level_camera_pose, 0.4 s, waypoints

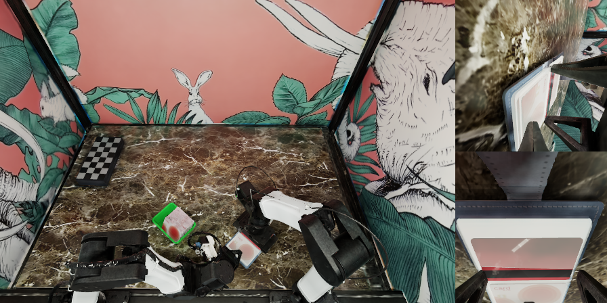R 91 858 320, -7 99 -8, 73 0 -69, 92. L 42 858 272, 60 51 62, 35 -86 38, 0. Camera 881, 1 77 63, 100 -1 0
R523715330493599492573500431092 L511715318560551562535414538000

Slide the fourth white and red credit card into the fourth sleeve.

R525711334496599511574510434093 L510716318559553561537415538000
